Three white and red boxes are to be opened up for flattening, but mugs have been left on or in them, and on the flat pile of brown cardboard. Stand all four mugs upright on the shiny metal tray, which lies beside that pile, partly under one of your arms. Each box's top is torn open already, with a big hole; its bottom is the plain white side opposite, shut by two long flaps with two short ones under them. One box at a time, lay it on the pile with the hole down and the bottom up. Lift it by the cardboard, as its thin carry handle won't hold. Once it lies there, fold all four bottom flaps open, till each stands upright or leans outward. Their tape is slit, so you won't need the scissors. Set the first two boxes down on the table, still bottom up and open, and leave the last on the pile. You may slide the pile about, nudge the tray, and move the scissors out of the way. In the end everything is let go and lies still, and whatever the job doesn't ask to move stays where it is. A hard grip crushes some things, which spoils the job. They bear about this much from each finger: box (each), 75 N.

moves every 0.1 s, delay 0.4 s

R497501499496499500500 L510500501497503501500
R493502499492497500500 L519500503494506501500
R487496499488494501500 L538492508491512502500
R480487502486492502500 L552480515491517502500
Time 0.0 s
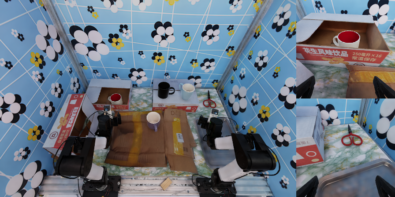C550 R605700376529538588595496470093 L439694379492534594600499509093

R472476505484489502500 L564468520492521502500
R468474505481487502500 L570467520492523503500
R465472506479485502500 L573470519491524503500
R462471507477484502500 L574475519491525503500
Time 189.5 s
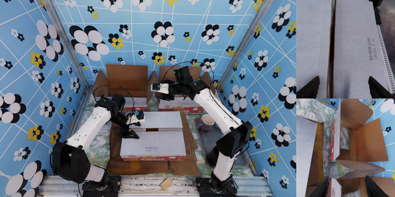C550 R513644382431559541504446584058 L488670334571569485497481402077

R500505500 L505487498496499493500
R500505500 L505488498496499493500
R500502501 L504490498496499494500
L503493499497500496500
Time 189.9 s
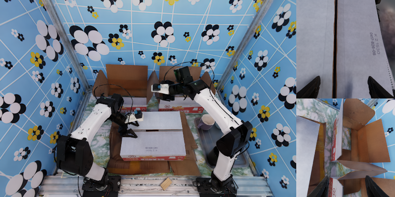C550 R513645381430560539502447585058 L486672335570569482496479402076

L502496499498500497500
hold
hold
hold
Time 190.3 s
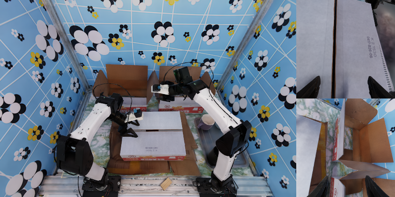C550 R513646381430561537501448586058 L487669335573566481495477403076

hold
hold
hold
hold
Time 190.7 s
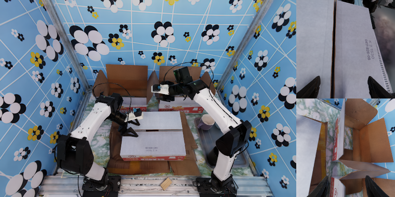C550 R513646381430561537501449586058 L488668334575563480495475403076

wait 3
R502504492499502498500 L495499489
R503507484498503497500 L491497479499501501500
R506514466495506493500 L485494465
R509514451495509491500 L482490456498501501500
R509510435495510490500 L483491460499501501500
R512510428494511489500 L487493468500500501500
R513513433493511489500 L492498481
R514517439493511489500 L495501489
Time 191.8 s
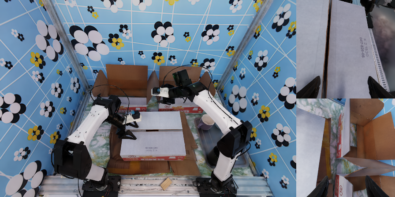C550 R514653374435568535500454589058 L484667328575563480495476403076

R510516453494507491500 L497502494
R507512463496504494500 L498503495
R506505479499503497500 L498503495
R507502488500503498500 L498503496
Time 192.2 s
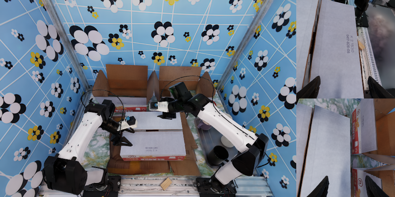C550 R515655351444575534500459591058 L481664321575563481495477403076

R507500494501503499500 L498502496
R506499495 L499501498
R506499495 L499501498
R506499495
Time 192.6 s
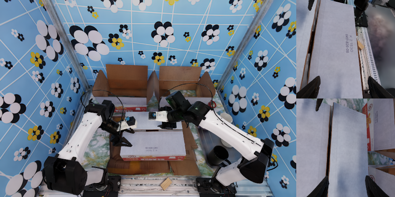C550 R515658343448579531498462593058 L481665320575563481495476403076

R504498496
R502499498
hold
R501502500
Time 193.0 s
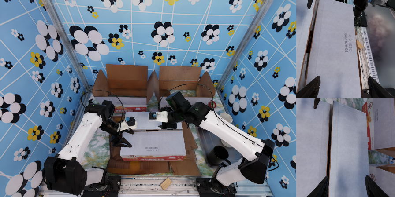C550 R516658343448579532500462592058 L481665320575564480495476403076

hold
hold
hold
hold
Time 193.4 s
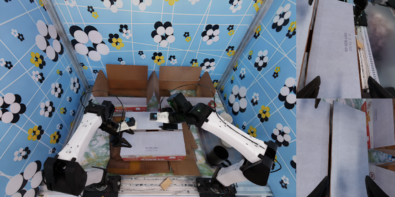C550 R517658342449579534501461592058 L481665320574564480495476403076

R495506504502500501500
R490513508504500502500
R485522511505500502500
R481526514506500503500
R484524512504500503500
R488524510502500501500
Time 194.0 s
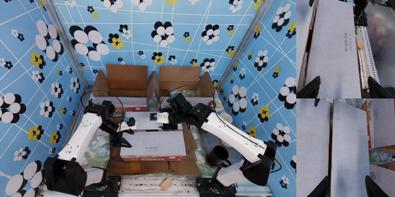C550 R516661342449580533500461592058 L481665320574564480495476403076

R492521508
R494519507
R495518507
R495517508
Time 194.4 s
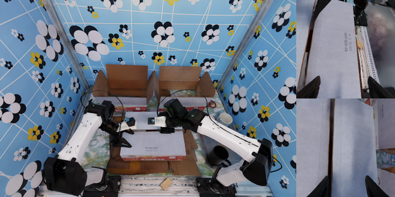C550 R514669343449579535500459591058 L481665320574564480495476403076

R497515507500499500500
R500513506498499498500
R500511505498499498500
R500511506497499498500
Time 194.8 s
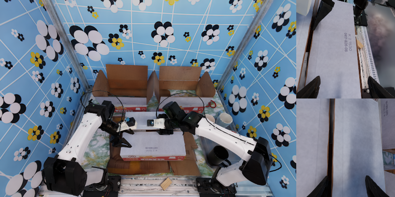C550 R513674344449578536500458591058 L481665320574564480495476403076

R499510507498498498500
R499509508498498498500
R499501508501498498500
R499494507503498497500
